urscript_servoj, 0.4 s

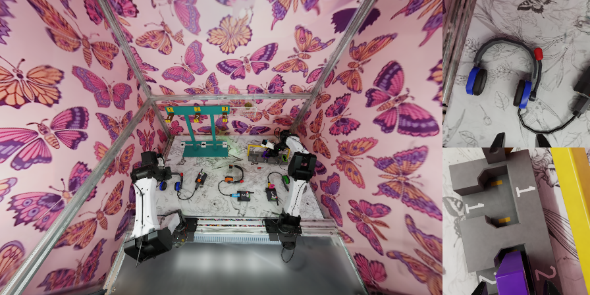R joints -9 133 115 -67 -30 -78, 481 -296 74, 17 49 -86, 94 -33 0, 43. L joints 20 61 68 -73 1 4, 217 378 216, 41 11 -91, 27 -96 0, 23. Camera -107 35 872, 63 3 -78, 2 -100 -2
servoj([-0.1570, 2.3221, 2.0137, -1.1642, -0.5184, -1.3639]) # right
rq_move(134) # right
servoj([0.3442, 1.0681, 1.1883, -1.2671, 0.0244, 0.0755]) # left
rq_move(190) # left

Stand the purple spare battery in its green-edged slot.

servoj([-0.1570, 2.3218, 2.0137, -1.1631, -0.5187, -1.3636]) # right
rq_move(249) # right
rq_move(188) # left
